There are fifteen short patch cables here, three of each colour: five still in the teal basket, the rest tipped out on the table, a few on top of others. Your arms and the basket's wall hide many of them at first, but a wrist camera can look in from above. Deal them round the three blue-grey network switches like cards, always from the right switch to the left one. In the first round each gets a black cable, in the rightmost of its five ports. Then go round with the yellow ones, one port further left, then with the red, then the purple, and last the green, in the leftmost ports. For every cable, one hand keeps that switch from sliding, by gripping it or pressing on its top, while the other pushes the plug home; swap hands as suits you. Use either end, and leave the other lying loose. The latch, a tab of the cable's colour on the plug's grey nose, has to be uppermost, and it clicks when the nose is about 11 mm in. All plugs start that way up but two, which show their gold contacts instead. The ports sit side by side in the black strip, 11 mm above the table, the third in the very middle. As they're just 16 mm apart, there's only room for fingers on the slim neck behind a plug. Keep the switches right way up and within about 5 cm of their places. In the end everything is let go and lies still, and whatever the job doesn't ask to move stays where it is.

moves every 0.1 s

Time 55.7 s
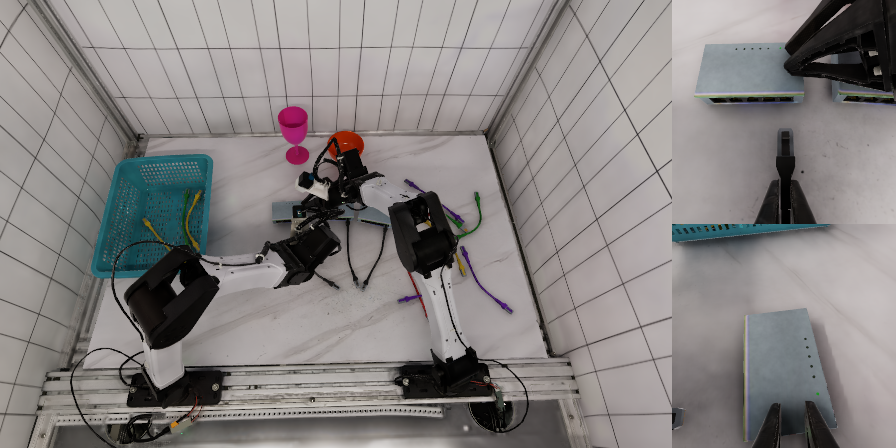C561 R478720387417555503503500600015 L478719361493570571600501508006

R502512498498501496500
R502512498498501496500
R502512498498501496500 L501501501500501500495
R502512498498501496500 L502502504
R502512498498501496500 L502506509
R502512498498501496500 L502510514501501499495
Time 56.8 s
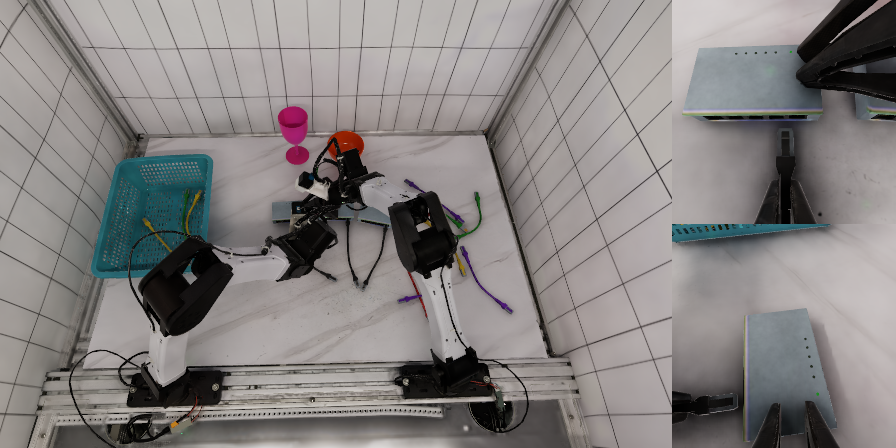C561 R478720387417555503503500600015 L476725367490570571599504510006

R502512498498501496500 L507501503500502497495
R502512498498501496500 L506501501499502497495
R502512498498501496500 L506501501499502497495
R502512498498501496500 L506501501499502497495
R502512498498501496500 L506501500499502497495
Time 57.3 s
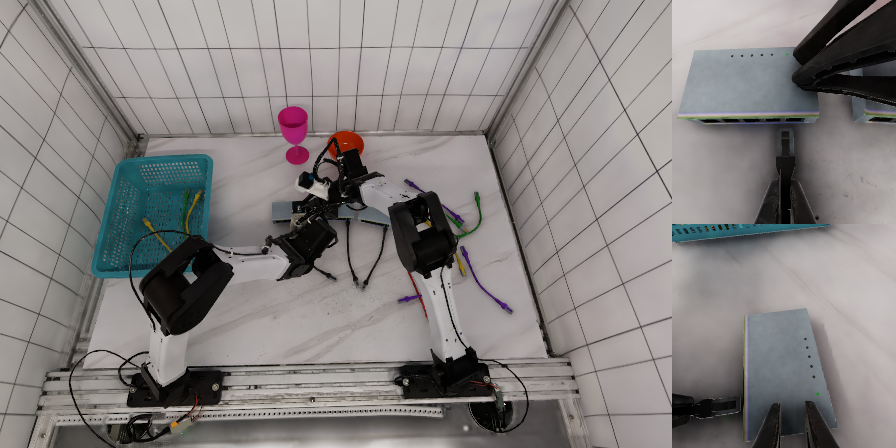C561 R478720387417555503503500600015 L476725368491570571600503509006

R502512498498501496500 L505501500499501497495
R502512498498501496500 L503501500
R502512498498501496500 L502500500
R502512498498501496500
R502512498498501496500
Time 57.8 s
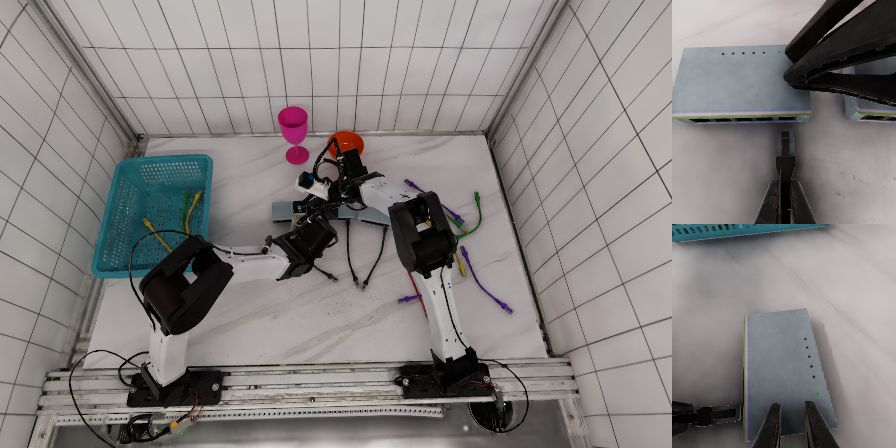C561 R478720387417555503503500600015 L478725368494571570600501508006

R502512498498501496500
R502512497497501496500
R502512498498501496500 L500499501
R502512498498501496500 L500499502
R502512498498501496500 L499499504
R502512498498501496500 L498499505
R502512498498501496500 L498500505
R502512498498501496500 L499500504
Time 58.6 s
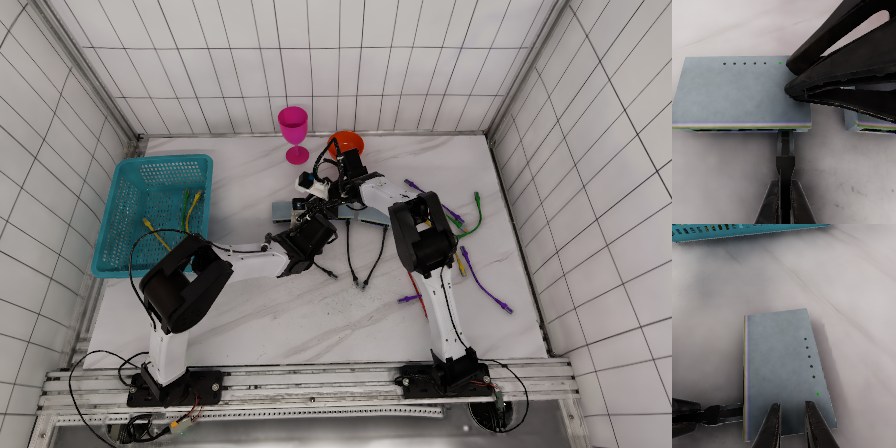C561 R478720387417555503503500600015 L478724370494570571600500509006

R502512498498501496500 L499501502
R502512498498501496500 L499501502
R502512498498501496500
R502512498498501496500
R502512498498501496500
R502512498497501496500
R502512498498501496500
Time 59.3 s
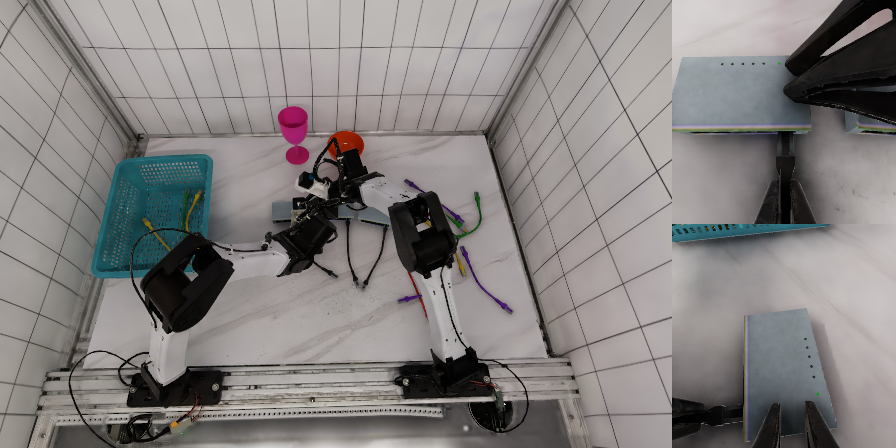C561 R478720387417555503503500600015 L478725370494571570600500509006

R502512498498501496500
R502512497498501496500
R502512498498501496500
R502512497498501496500
R502512497498501496500
R502512498498501496500
R502512498498501496500
R502512497498501496500
R502512498498501496500
R502512498498501496500 L500500501
R502512498498501496500 L500500503
R502512498498501496500 L500500506
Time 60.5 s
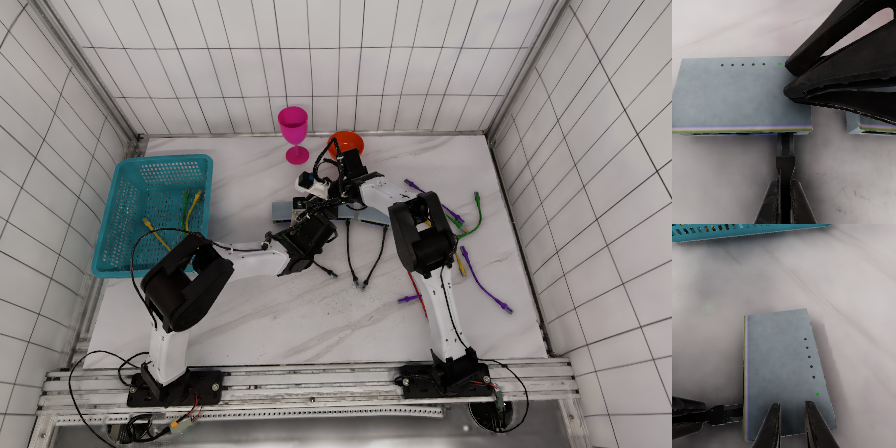C561 R478720387417555502503500600015 L477725371493571570600501508006

R502512498498501496500 L499499507
R502512498498501496500 L499499508
R502512498497501496500 L499498506
R502512497498501496500 L500498506
R502512497498501496500 L500498504
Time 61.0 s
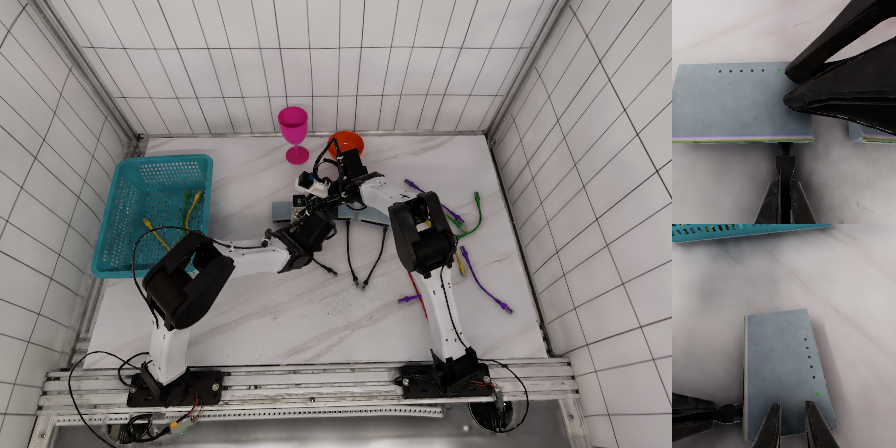C561 R477720387417555502503500600015 L477725372493571570600501508006

R503512497498501496500 L500498504
R503512497498501496500 L500499502
R502512497497501496500 L500499502
R502512497498501496500 L500499502
R502512498498501496500 L500499502
R502511498498501496500 L500499502
R502512498498501496500 L500498502
R502511498498501496500 L500498501
R502511498498501496500
R502511498498501496500
R502511498498501496500
R502511498498501496500
R502511498498501496500
R502511498498501496500
R502511498498501496500 L500499501501500500514
R502511498498501496500 L500499501501500500505
R502512498498501496500
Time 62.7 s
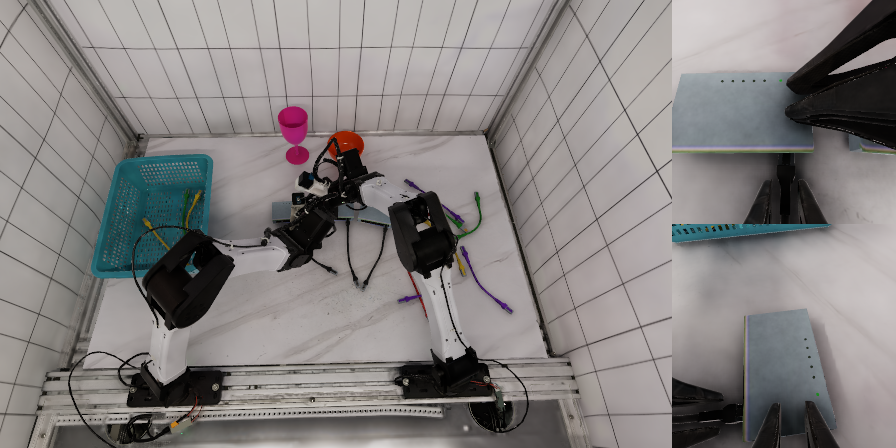C561 R477720387417555502503500600015 L477724374493570571600500509013

R503512497498501496500 L500502497
R503507495496501495500 L501497495500501500500
R504502493494501495500 L501490496501501499500
R504485494495501495500 L503473498504501496500
R503468495496501496500 L505455500507501493500
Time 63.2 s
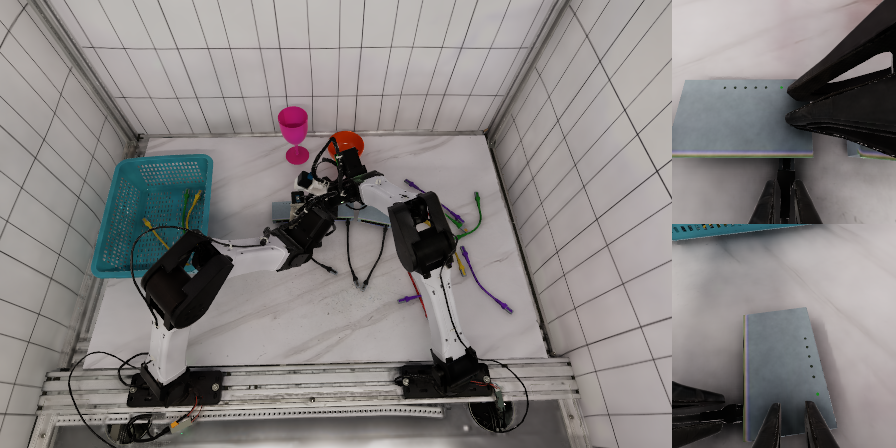C561 R478720387418558502504502600015 L477722375494568573600498509011

R502461498498501498500 L506446500508501491500
R500454501501500500500 L505447500508501491500
R498454502503499502500 L503466498505501495500
R497455502504499504500 L502483496502501498500
R495456503506499506500 L501493495
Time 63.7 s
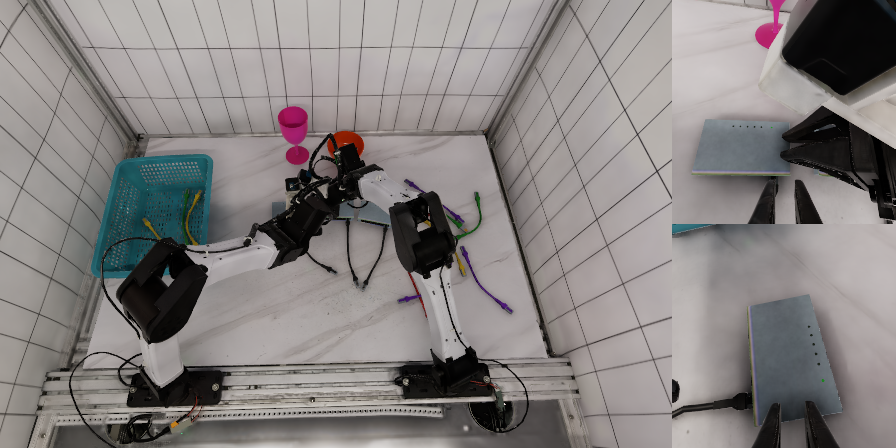C561 R479720386423563500506508599015 L478707376499562579599489509011

R494456504507498506500 L502495495
R494456505507498507500 L502495495
R493456504507498507500 L501495495
R493457505507498507500 L501495495
R494460504507498507500 L500495496
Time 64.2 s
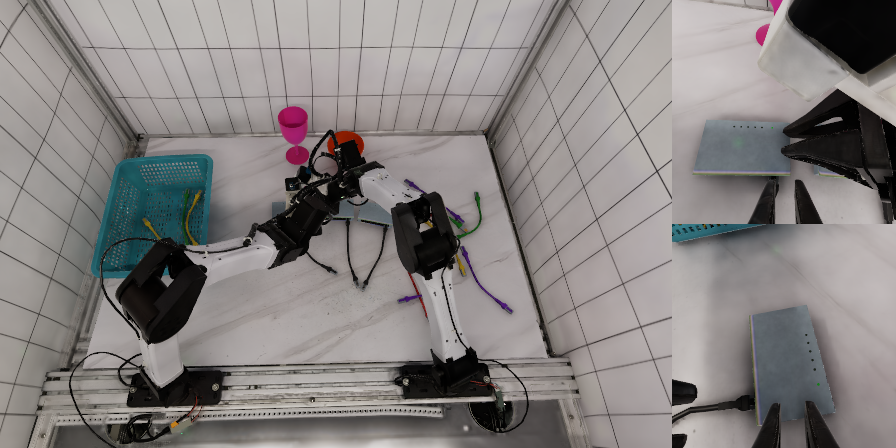C561 R479715387421562501506505600015 L478706376499561579599489509011

R495471502505498505500 L501496496
R497487500502499503500 L501500497
L506501498499506500500
R500507501 L511501500500510500500
R509506502501503499507 L525499501501523501506
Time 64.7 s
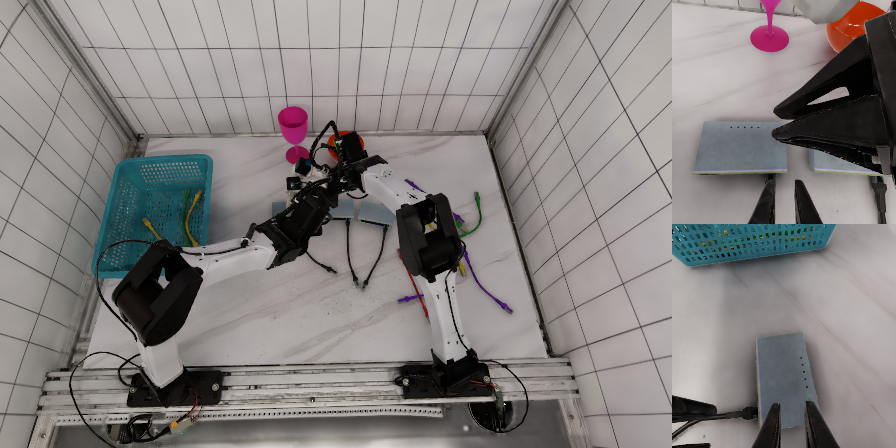C561 R478707387419558503504501600016 L480705376503562579599490504012

R517506504502506498507 L537497502503534500506
R542507500501512496506 L545498502504547501500
R564503498501517494500 L548499503504554501500
R586500498501522492500 L548500503505559500500
R593498497502523492500 L549502502505561499500
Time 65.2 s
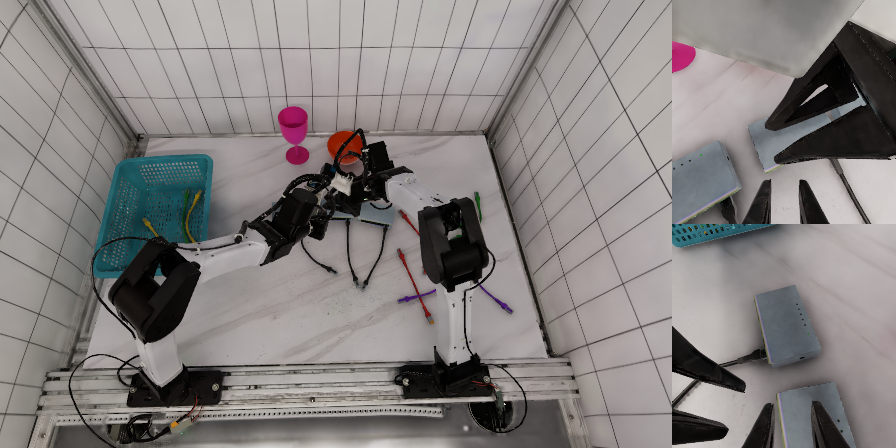C561 R497708384423562513520504598023 L492705376541562567588493452016

R593502495500523491500 L551506501504562499500
R593507492499523490500 L552509497503564498500
R594510491497523490500 L548512491501565498500
R595511488496523490500 L542516486498564498500
R595511487495523490500 L538518489497559497500
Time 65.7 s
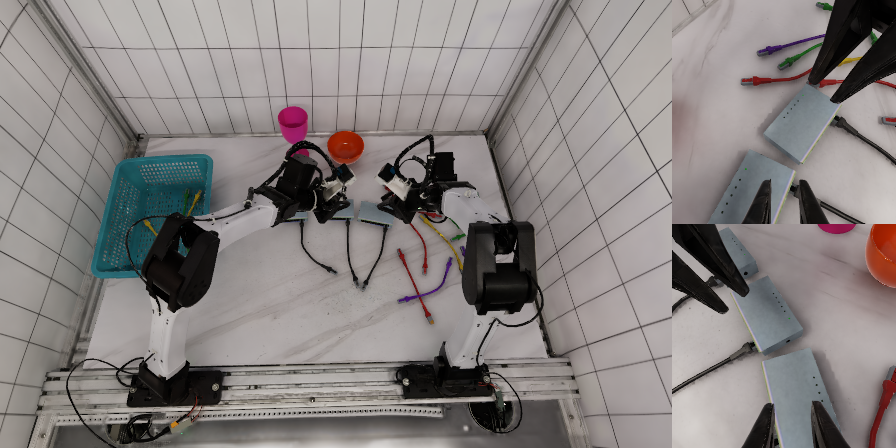C561 R534706382435567535550502587023 L510704382576559527536497407016

R594512484494523490500 L535519492497555496500
R587514485494521491500 L529522497498542495500
R581516487495520492500 L523524501499530495500
R560523489495514494500 L509524494496519497500
R541529490495510495500 L502519492495512498500
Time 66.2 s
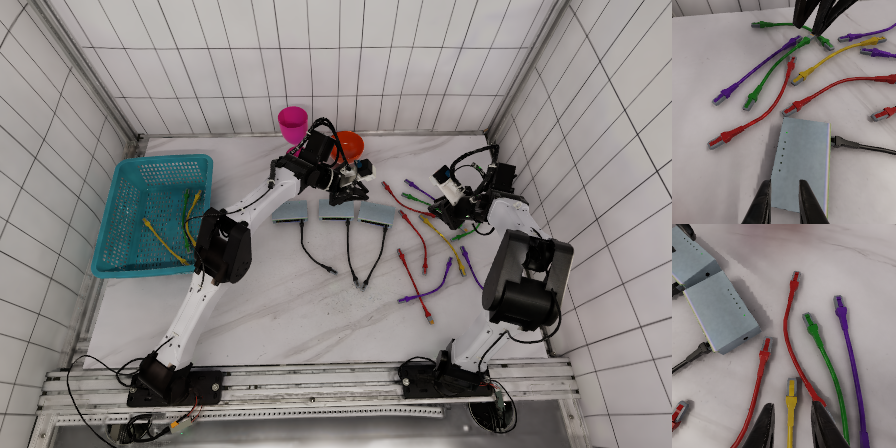C561 R567707380451571550572500570023 L522707388583556499496503400016

R520530490495505496500 L497516489493507498500
R508531491494502497500 L498512493494505498500
R506527493494501498500 L499512496495504497500
R506524494495501498500 L498512497495503497500
R505522495495501498500 L498513497495502498500
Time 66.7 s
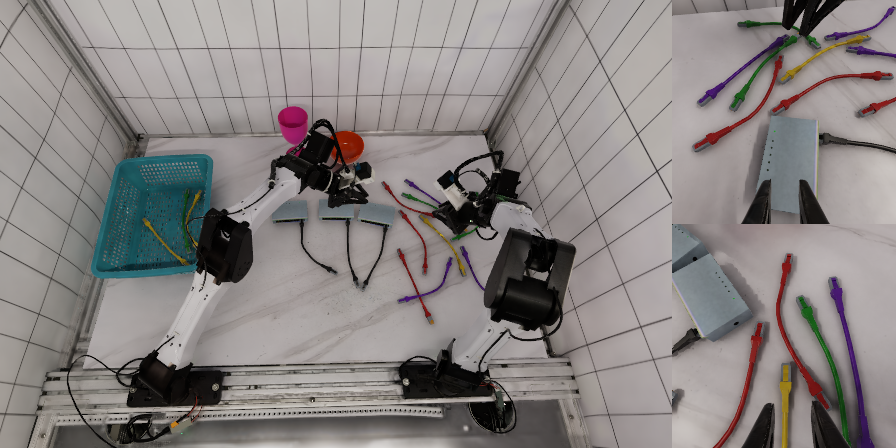C561 R569710379452572550573501569023 L521708386583555494492501400016

R504520495496501498500 L499511498496501499500
R504520495495501498500 L500507498
R504520494495501498500 L501504498
R504517495495501498500
R502511496497501498500
